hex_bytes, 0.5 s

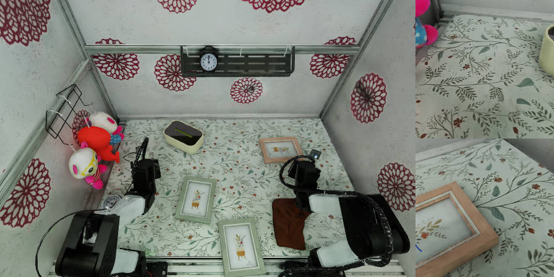R 407 784 510, 40 37 84, 89 7 -45, 59. L -263 757 505, -29 39 87, 96 5 29, 55. Camera 886, 0 77 64, 100 1 0

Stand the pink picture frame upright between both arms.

8636688CC6234AABA25E4821CA16195B03F291B684
